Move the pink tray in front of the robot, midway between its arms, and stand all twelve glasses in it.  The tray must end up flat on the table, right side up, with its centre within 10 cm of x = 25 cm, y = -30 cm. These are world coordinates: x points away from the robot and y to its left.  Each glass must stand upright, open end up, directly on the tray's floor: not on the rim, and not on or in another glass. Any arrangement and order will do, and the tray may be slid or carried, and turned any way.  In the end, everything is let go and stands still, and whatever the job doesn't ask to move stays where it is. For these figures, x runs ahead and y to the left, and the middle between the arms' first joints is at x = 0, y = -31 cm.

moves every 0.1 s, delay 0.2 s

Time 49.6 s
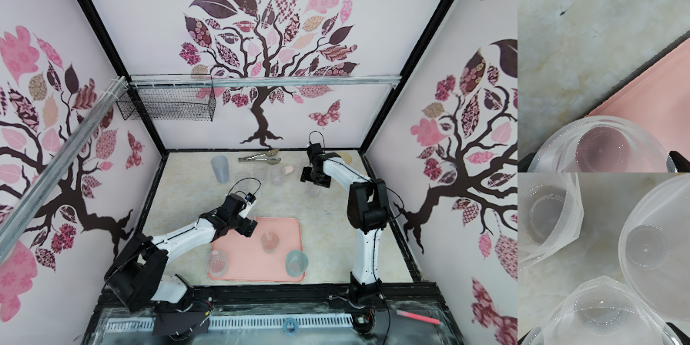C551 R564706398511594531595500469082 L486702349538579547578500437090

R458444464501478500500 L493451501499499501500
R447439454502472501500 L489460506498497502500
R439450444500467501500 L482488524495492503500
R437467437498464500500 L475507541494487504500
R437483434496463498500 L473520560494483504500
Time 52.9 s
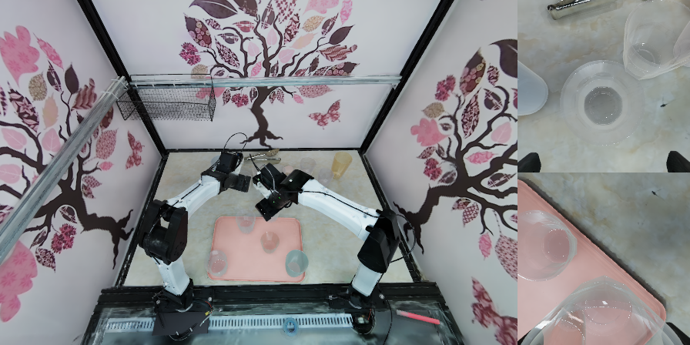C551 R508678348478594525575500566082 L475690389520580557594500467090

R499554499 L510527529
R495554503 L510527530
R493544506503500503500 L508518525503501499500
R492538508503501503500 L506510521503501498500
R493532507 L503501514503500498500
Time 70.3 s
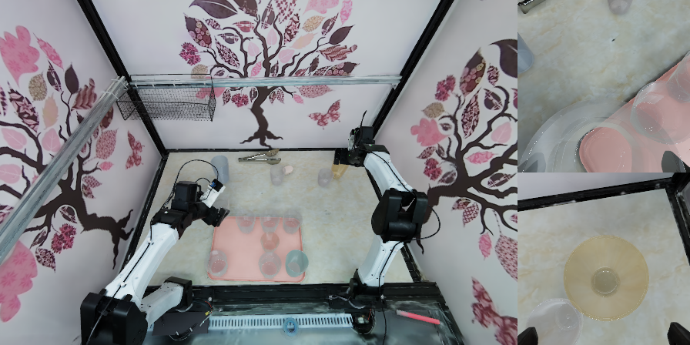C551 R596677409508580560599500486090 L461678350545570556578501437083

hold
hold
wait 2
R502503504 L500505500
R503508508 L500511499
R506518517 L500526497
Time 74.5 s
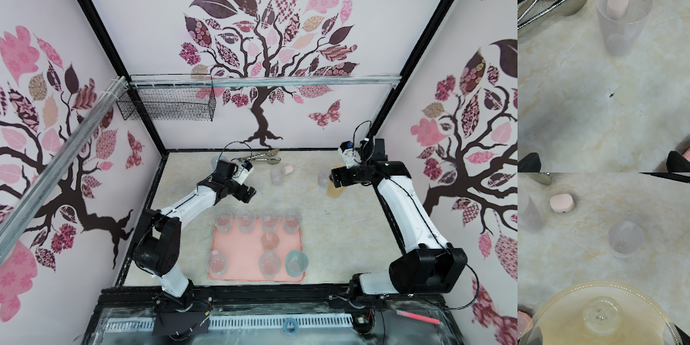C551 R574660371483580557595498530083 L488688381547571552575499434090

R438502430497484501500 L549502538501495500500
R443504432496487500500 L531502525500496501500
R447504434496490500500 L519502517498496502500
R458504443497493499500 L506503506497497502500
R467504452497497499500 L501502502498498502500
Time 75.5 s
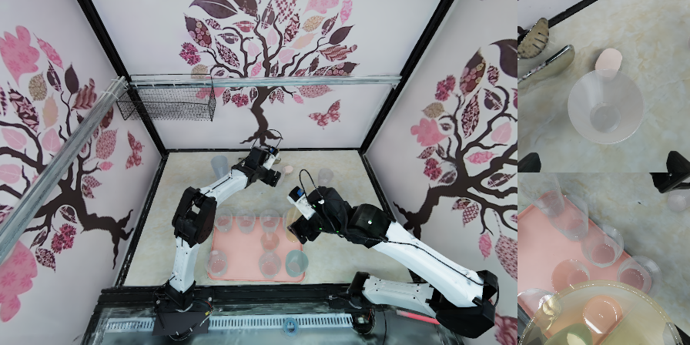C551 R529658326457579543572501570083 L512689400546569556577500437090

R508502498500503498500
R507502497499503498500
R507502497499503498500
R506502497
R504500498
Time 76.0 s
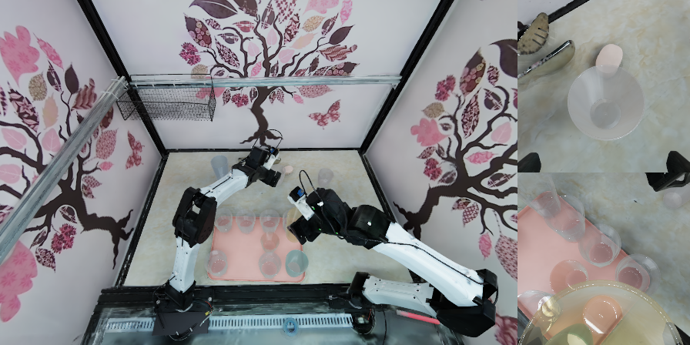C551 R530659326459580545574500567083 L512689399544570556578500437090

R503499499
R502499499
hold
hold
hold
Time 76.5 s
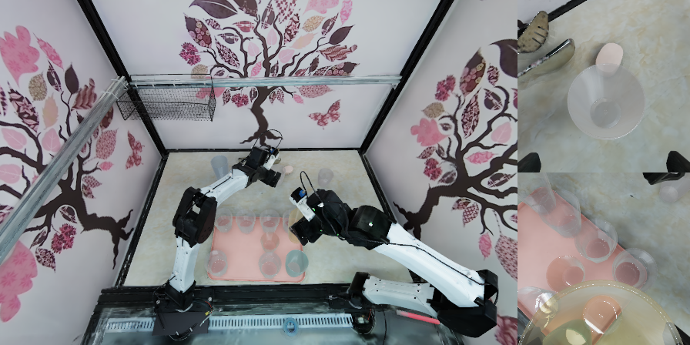C551 R531659325461580545575500566083 L512689399544570555578500437090

hold
R499508500 L504503504
R499515501 L508507507
R498534501 L515515514
R496546503 L519523519
R494553505503499503500 L521526523
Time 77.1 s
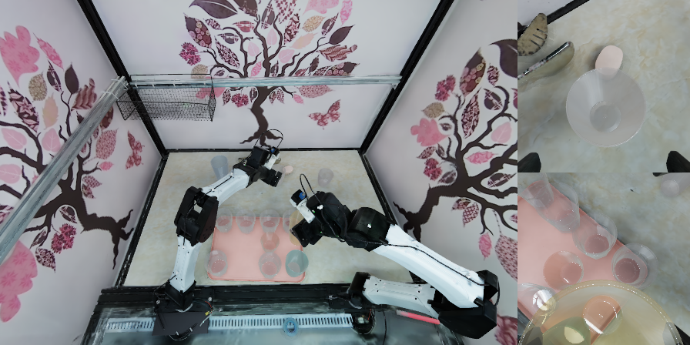C551 R532665324463582544575499566083 L514691401545570555578500437090

R491551507504499505500 L521526524
R488537509505499506500 L515518520
R487527511505499507500 L511511515
R486515511505499507500 L504503508
R488511509505499506500 L501499504
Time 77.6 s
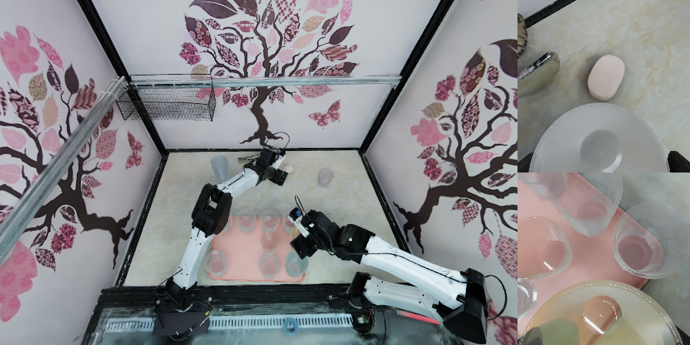C551 R534688323465584542575498566083 L522702410545570555577500437090

R492509505502499503500
R493504504502499503500 L498501499
R494500504 L498501499500500501495
R496501503 L498501499500500501495
R496500503 L499501499500500501492
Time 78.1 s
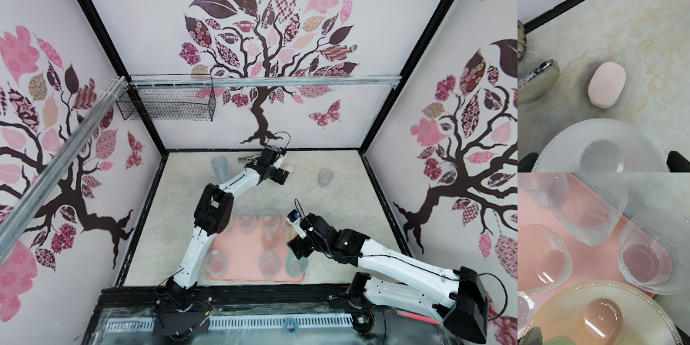C551 R532691325462581545575499566083 L523701411545570556578500437089

R496500503 L499501499499500501492
R497500502 L499501499500500500492
R498501501 L500500499500500500492
L500500500500500500492
L500500500500500500492
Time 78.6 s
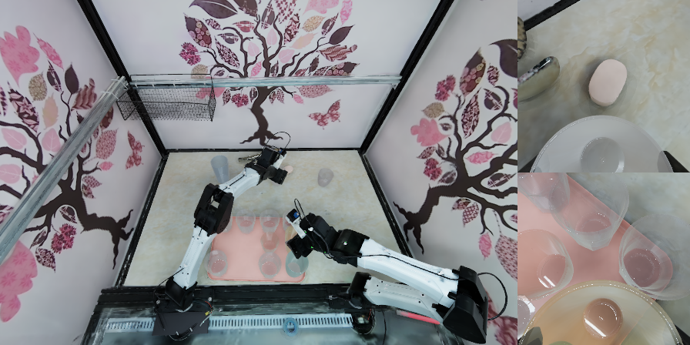C551 R531691325460580546575499566083 L522702411545570555578500437076

L500500500500500500495
L500499500500500500506
hold
hold
R500500500500500500514 L499494498
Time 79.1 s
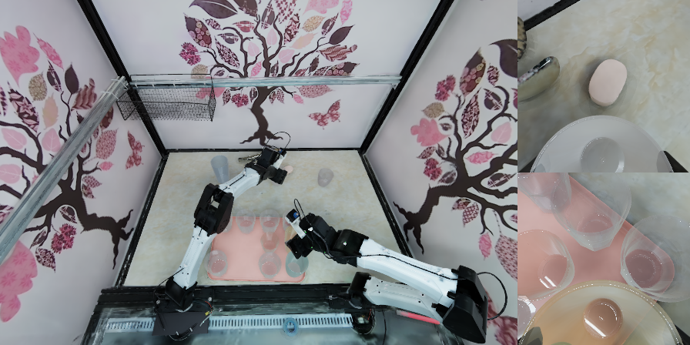C551 R530691325460580545574500567083 L522702411545570555578500437076

R500500500500500500507 L497488496
R500493500500500500506 L492471490500498500500
R501487499 L488454484500497500500
R503467500 L477435471500493499500
R503448501499501499500 L470417462502491498500
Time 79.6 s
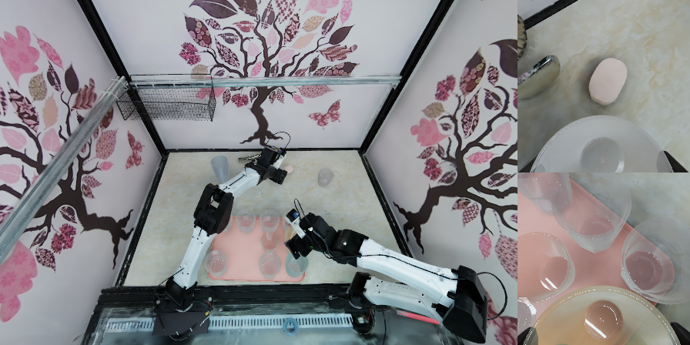C551 R530690326459579546574500567089 L522701410544571555578500438076

R511444510499504498500 L460420451503488497500
R521454516497506496500 L454431445504485497500
R538485530493511493500 L447457438502483498500
R546505541491513492500 L445474437501481499500
R550519551491515493500 L444484438501480499500
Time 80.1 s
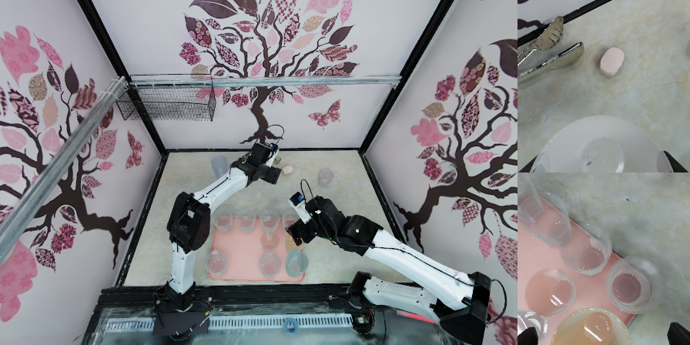C551 R531671333459576551578500562090 L509678392537571560585500447076

R548521557492514495500 L444484440502479498500
R545518562495514498500 L443483440503479498500
R542513568498514500500 L441484439503478498500
R541510571500515501500 L440487438502478498500
R542510574500516501500 L438492437501477499500
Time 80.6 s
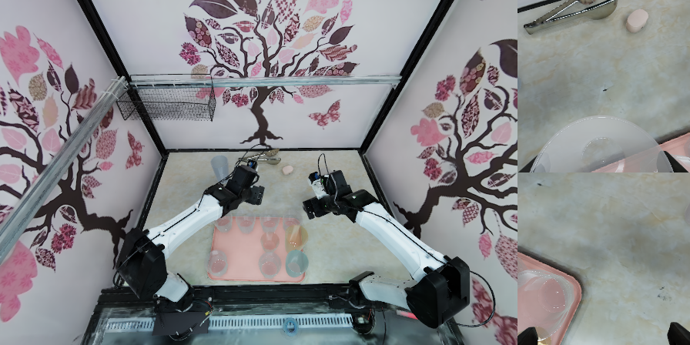C551 R553680356481586548592499539090 L489672364524571566594500466076

R542510574500516501500 L437499438499477500500
R543511572499517500500 L437505438498477502500
R538510562499515500500 L443516448498479503500
R534508552499514500500 L449525457497482504500
R525505535499511500500 L460528473498485505500
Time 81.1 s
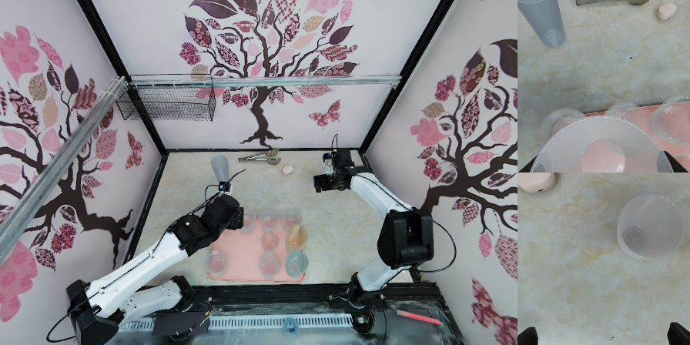C551 R573689389494587548599499514090 L470667336512568572599495487076

R518502523498509500500 L470524483498488505500
R510500510498506500500 L480514493500491504500
R506499502498504500500 L486507497501493503500
R504500497497503500500 L489504499501495503500
R504500496497503500500 L490503499501496503500
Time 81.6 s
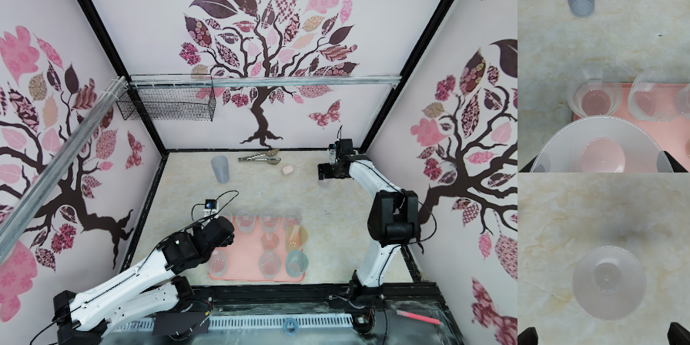C551 R578691399497587549600499506090 L462674328504570571600497498076

R504500496497503500500 L490503500501497504500
R504500496497503500500 L490503500501497504500
R504500497498502500500 L492503499500498503500
R503501498 L494502499
R501502498 L497501500
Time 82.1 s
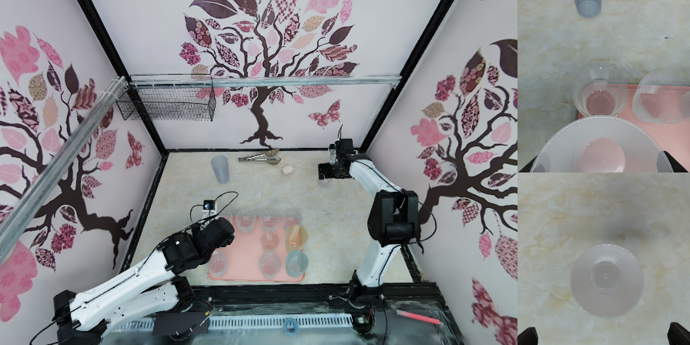C551 R579691399498587549600500505090 L460675328501570572600498500076

hold
hold
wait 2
R499506504 L500506501
R500511507 L500512501
R500522515 L501527503
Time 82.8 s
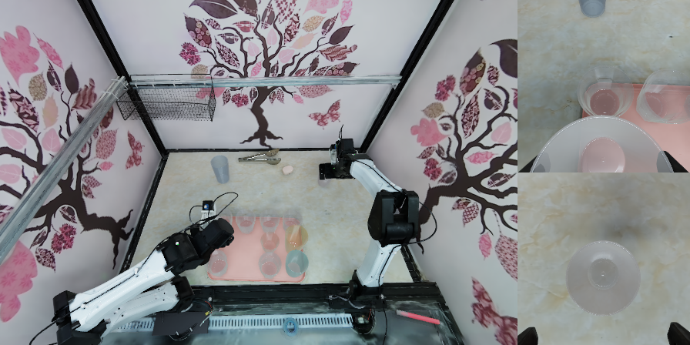C551 R579691398499588547600500503090 L459675327500570571600500501076

R500528522 L503536505
R500531528 L505541506502501497500
R500529530503500500500 L509540507503501496500
R500519528505500500500 L512530508504501494500
R500510524505500500500 L513522508504501493500
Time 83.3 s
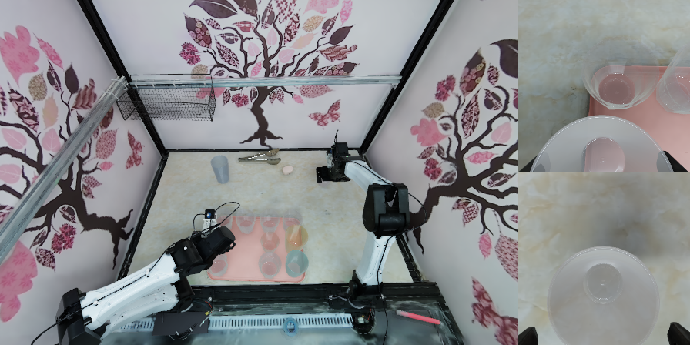C551 R579705403499590543600499503090 L456693326495572569600505502076

R500501516505500500500 L514513508504501493500
R500495512505500500500 L513509507504501494500
R501494508504500500500 L511503506503501495500
R500495506504500500500 L509499505503501495500
R500495506503500500495 L507499504502501496500
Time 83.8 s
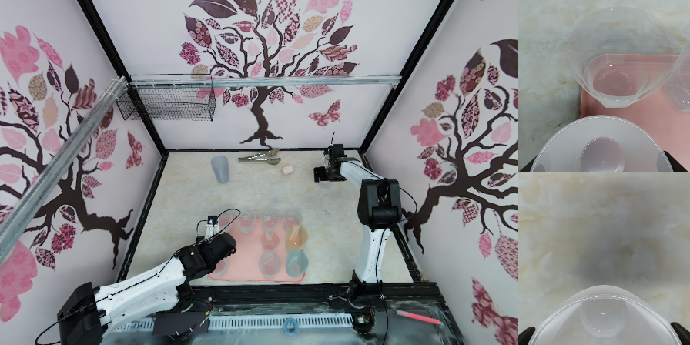C551 R579709408499590544600499503090 L457701327497571570600503502076

R501495506503500500495 L506500502501501497500
R501496504503500500492 L505499501
R500497503502500500492 L505499501
R500498502501500500492 L504499501
R500499500500500500492 L504500501
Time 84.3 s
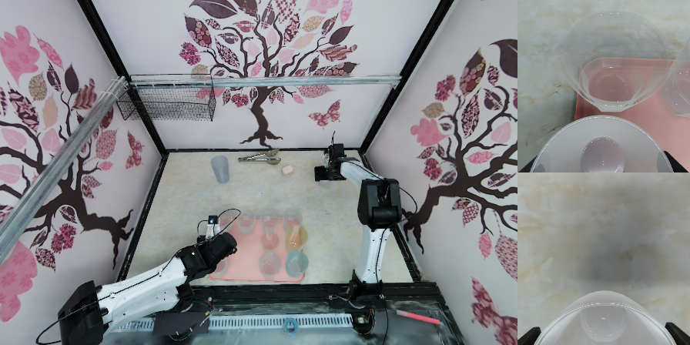C551 R579708409499588547600499503079 L458701328498570572600501502076

R500499499500500500492 L503500500
R500499499500500500492 L503501499
R500499499500500500492 L502501499
R500499499500500500495
R500499499500500500495
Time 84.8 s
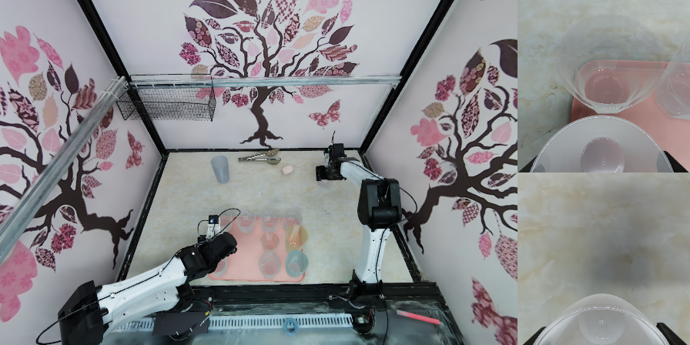C551 R579708409499588547600499503071 L459701329499570572600499502076

R500499500500500500506
hold
R499493498500499500500 L499500500500500501515
R497488496 L499500500500500500515
R492471491500496500500 L500500500500500500510
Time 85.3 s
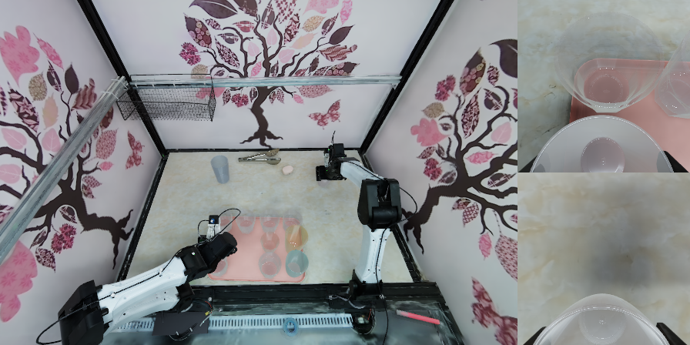C551 R579708409499588547600499503071 L459701328500570572600499501078

R487454485500494500500 L500500500
R476435475501490500500 L500493500
R466422468502486500500 L499487500
R451430454502480501500 L499470504
R443445444500477501500 L499453509
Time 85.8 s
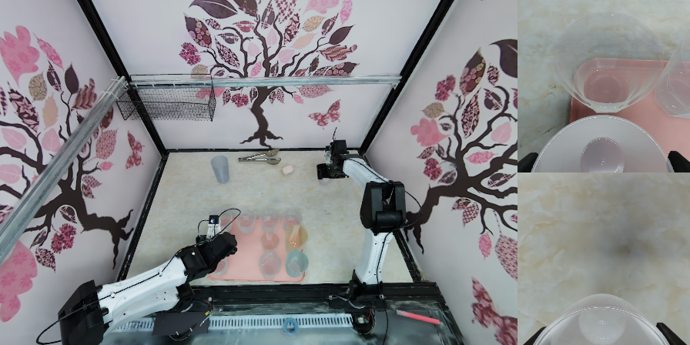C551 R577698405498589546600499506071 L459701328500570572600499501090

R438470435497475501500 L496449525499502501500
R437490429495473500500 L492455536497504502500
R437502428494473499500 L490473553494507504500
R438502430495473500500 L496484565493511504500
R439497433497473500500 L502488576494514502500
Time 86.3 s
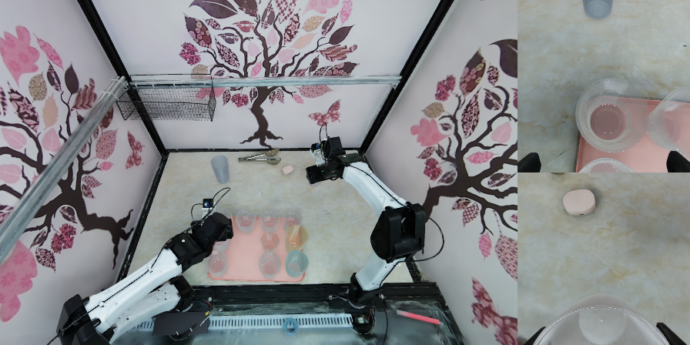C551 R553679382483587546593498537071 L455683340497570572600498506090

R440496433498474501500 L507484582497516499500
R440496433498474500500 L508476586500516497500
R441498432498474500500 L507474588501516497500
R443499433497475500500 L505477585501514498500
R446500433497476499500 L503481580500513498500
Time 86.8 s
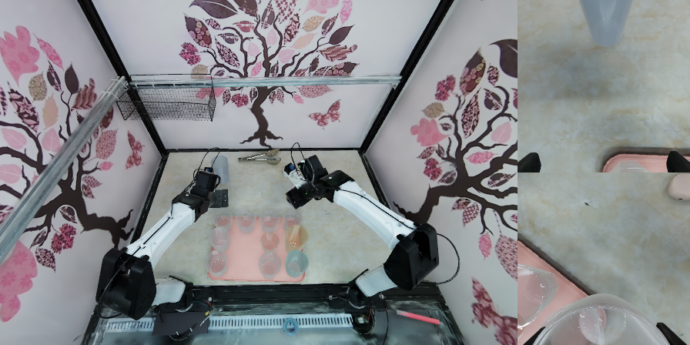C551 R527676356468587537574498567071 L450682372500579562600502497090

R447500433497476499500 L502485565499511499500
R447499434498477499500 L501489553497510499500
R447497436498478499500 L501492533497508499500
R446494439499479499500 L501494521497506499500
R445498443499479499500 L501497507497504499500
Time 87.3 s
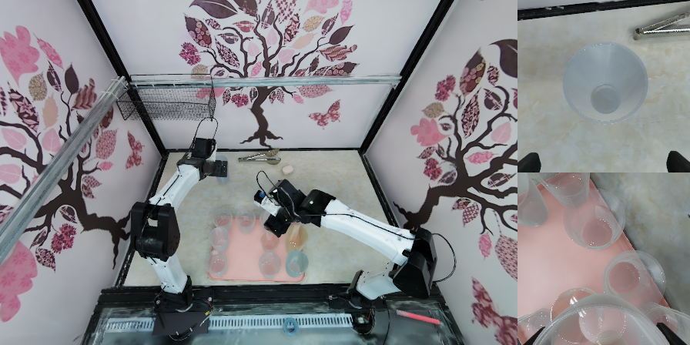C551 R504675328458588523545499589071 L449678401506578562599502487090

R447504444499480498500 L502497502498503499500
R457515453499483498500 L502497500
R464520462499486498500 L501496501
R476519477499491499500 L501495502
R482516486500494501500 L501495503
